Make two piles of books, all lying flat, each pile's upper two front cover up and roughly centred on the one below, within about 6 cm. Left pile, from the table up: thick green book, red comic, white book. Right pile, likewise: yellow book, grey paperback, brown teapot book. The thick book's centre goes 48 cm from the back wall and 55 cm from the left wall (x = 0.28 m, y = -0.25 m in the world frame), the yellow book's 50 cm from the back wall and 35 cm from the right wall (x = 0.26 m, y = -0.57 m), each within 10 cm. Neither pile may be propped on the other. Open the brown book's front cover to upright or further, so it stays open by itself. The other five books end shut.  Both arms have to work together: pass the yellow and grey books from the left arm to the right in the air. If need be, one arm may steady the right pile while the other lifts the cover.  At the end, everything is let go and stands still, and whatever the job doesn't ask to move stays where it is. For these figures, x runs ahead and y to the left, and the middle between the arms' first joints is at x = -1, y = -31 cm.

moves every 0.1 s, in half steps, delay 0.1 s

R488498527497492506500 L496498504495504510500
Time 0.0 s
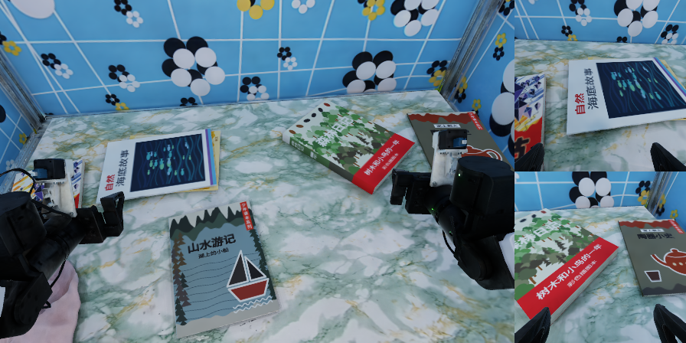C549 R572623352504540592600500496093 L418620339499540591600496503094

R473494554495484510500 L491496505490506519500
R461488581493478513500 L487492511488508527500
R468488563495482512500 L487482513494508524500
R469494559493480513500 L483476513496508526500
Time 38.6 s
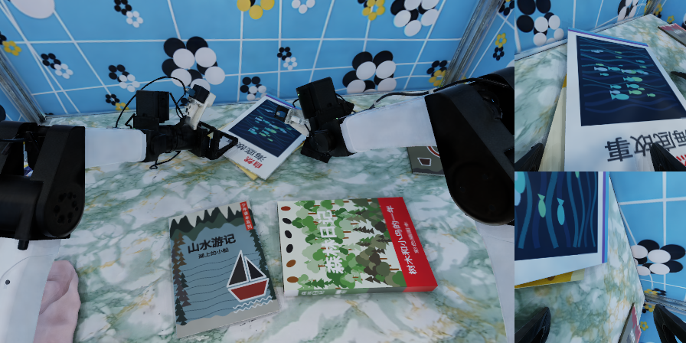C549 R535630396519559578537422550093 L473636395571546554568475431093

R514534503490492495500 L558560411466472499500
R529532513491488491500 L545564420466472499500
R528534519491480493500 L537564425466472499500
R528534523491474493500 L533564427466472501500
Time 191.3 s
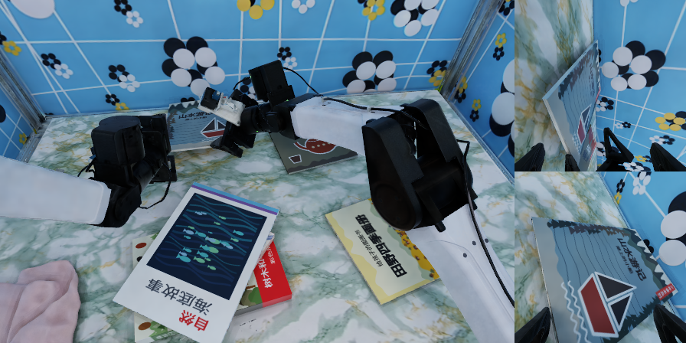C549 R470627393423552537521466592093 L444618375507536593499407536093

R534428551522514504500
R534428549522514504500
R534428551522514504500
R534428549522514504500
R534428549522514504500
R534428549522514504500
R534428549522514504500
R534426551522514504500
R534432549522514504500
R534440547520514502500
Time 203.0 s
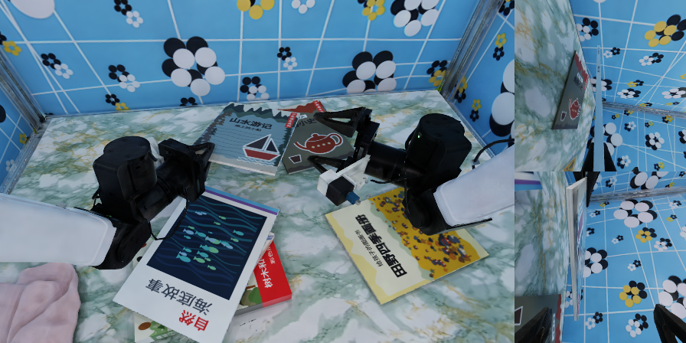C549 R519601357413505549501401512094 L472608358547522586509402520006

R491512491494496499500 L503444506519500492495
R491510493 L505444507519500492495
R491510493 L506444505519500492495
R491510493 L505444507519500492495
R491510493 L505444507519500492495
R491510493 L505444507519500492495
R493510493 L503444506519500492495
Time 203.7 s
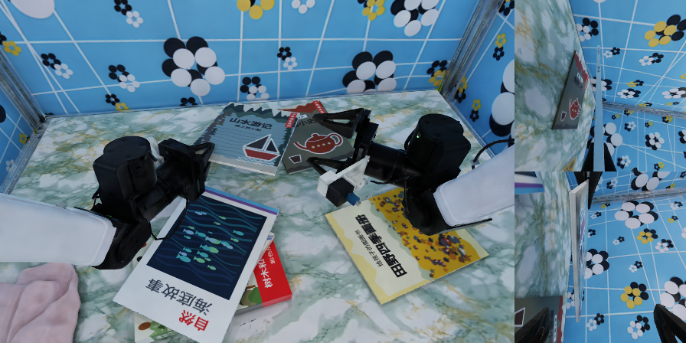C549 R518602356412505548501401512094 L472608358547522586509402520006

R494508495 L505444507519500492495
R496506498 L506446505519500492495
R496506498 L504448504517500491495
R496506498 L504450504517500493495
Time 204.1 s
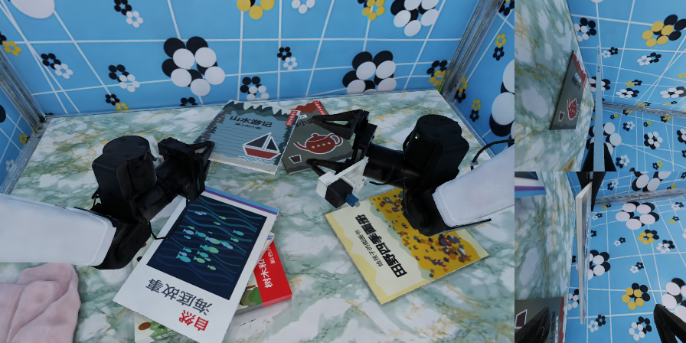C549 R518602356412506547501401513093 L472607358547521586508402519006

R496506498 L504452504517500493495
R496506498 L504454504517500493495
R496504498 L504454504515500493495
R479510512492494503500 L504456504515500493495
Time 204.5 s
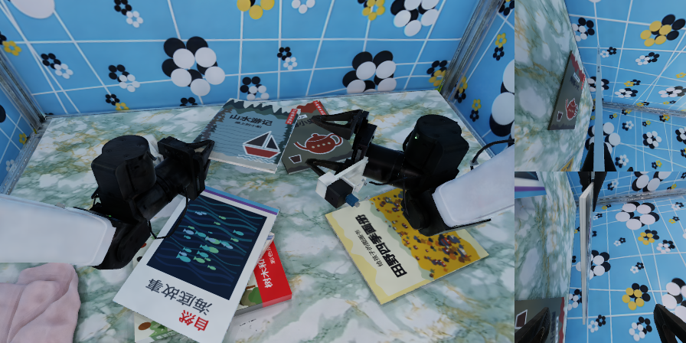C549 R518602356412506547501401513093 L472607358547520586508402518006

R459516528485488507500 L504456504515500493495
R463514529487490507500 L504456504515500493495
R461516531488492505500 L504456504515500493495
R464514523490496503500 L504456504515500493495
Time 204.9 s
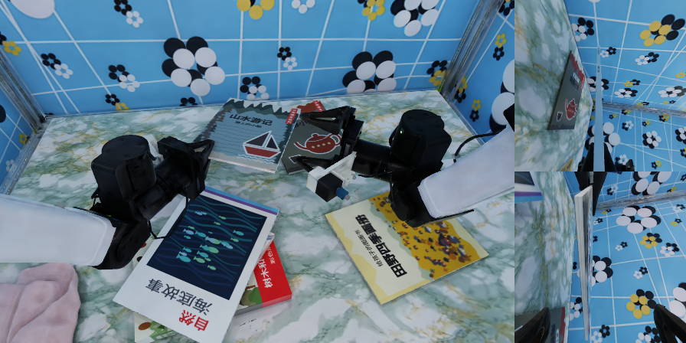C549 R513603359410505543502401517093 L472606358547520586508402518006

R459510528492496503500 L504460504515500493495
R472512522492498501500 L504468504510500495495
R478512522494502501500 L502480504506500497495
R482512520494504501500 L502490502
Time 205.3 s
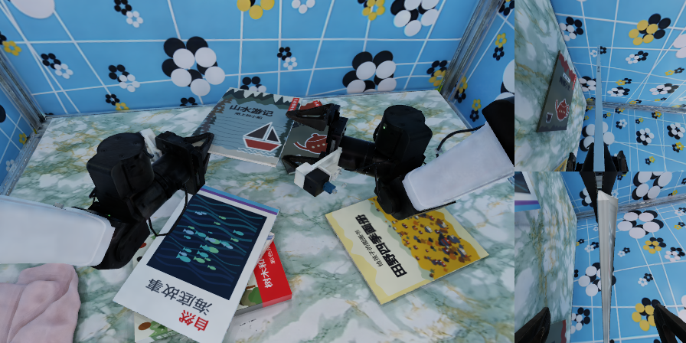C549 R507604360408505539503402519093 L472602358547514587506401513006

R480510524 L502492502
R482510522 L502492502
R484510525 L500492502
R484510525 L500492502
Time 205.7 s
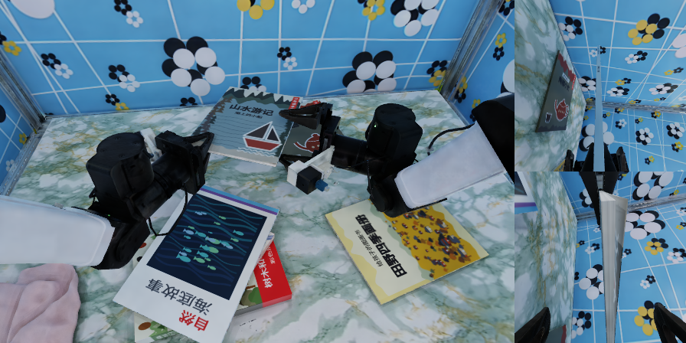C549 R504604361408505538503402520093 L472602358547514587506401513006

R484512525 L502492504
R488512521 L502494504
R494510518 L502494504
R499510516 L500496502
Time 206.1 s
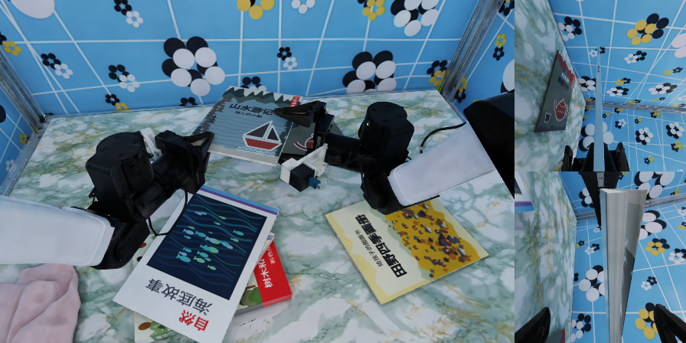C549 R501604363408505539503402520093 L472602358547514587506401512006

R499510516 L500496504
R499508516 L502496502
R499508516 L502496502
R499508514 L502496502
R499508514 L500496504
R499510514 L500496504
R499510514 L500496504
R499510514 L500496504
R499508514 L500496504
R499508514 L500496504
R499508512 L500496504
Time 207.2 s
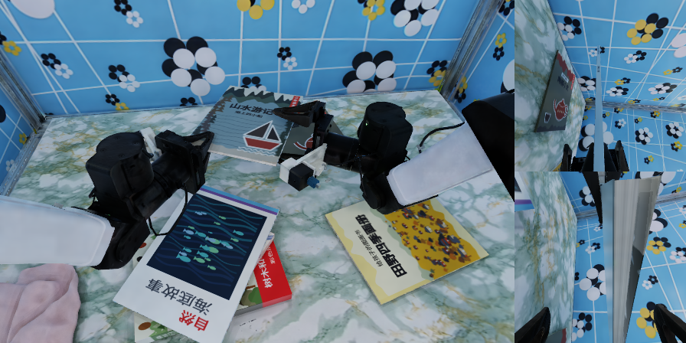C549 R501604363408505539503402521093 L473602358547513587506401512006

R499504510
R499504510
R499504510
R499504510
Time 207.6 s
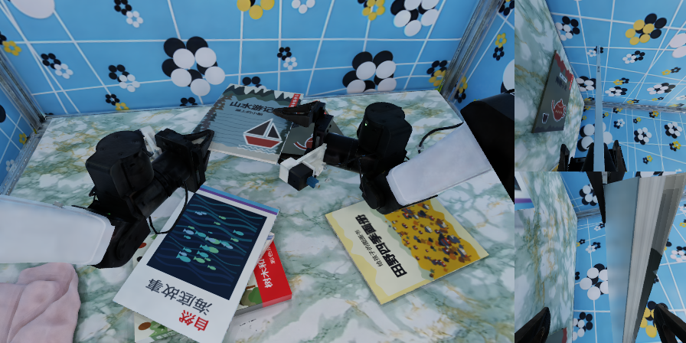C549 R501605363408506540503402521093 L473601359547513587505401512006

R499504510
R499504506
R500504504
hold
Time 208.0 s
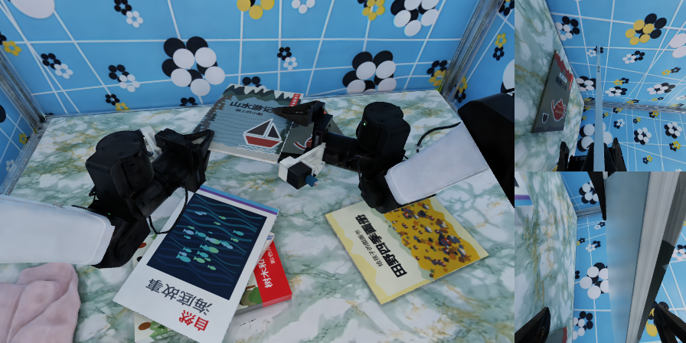C549 R501605364409506540503402521093 L473601359547513587505401512006

hold
R502492502500500500460
R502482504500500500460
R503474506500500500460
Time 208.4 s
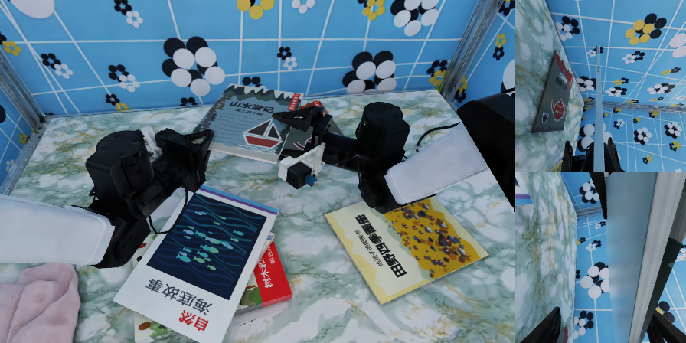C549 R501605365409506541503402522065 L473601359547513587505401512006

R503466506502500500460
R506466505504500500460
R506472499502498500475
R506486497498498498492 L502496498
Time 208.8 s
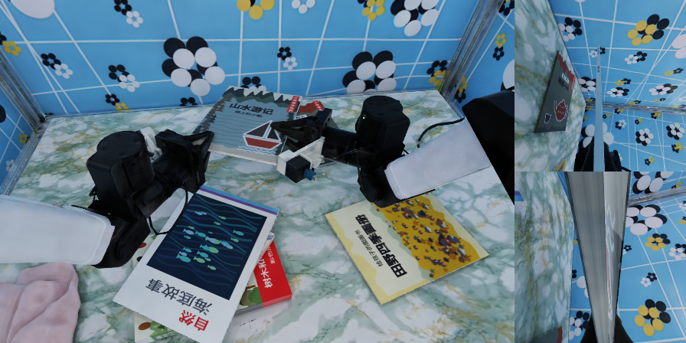C549 R501603366409505541503402520007 L473602359547514587506401513006

R506488497496498500495 L502496498
R506488497494500501495 L502496500
R506488497492500501495 L502496500
R506490497492500501495 L502496500
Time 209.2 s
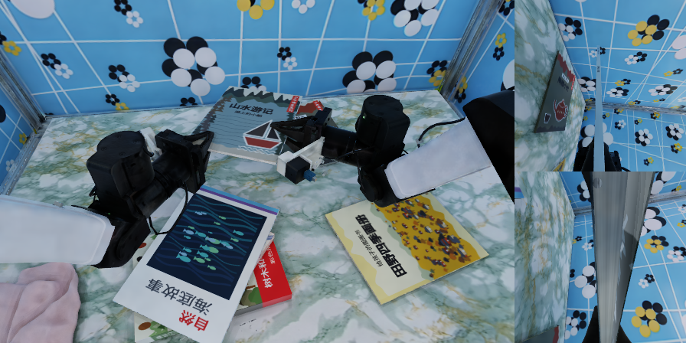C549 R501603366409505541502402517006 L472602359547514587505401513006

R507490495492498501495 L502496500
R507490495492498501495 L502496500
R507490495492498501495 L502496500
R506490497492498501495 L502496500
R506490497492498501495 L502496500
R506490497492500503495 L502496500
R505490494492498503495 L500496500
R505490494492498503495 L500496500
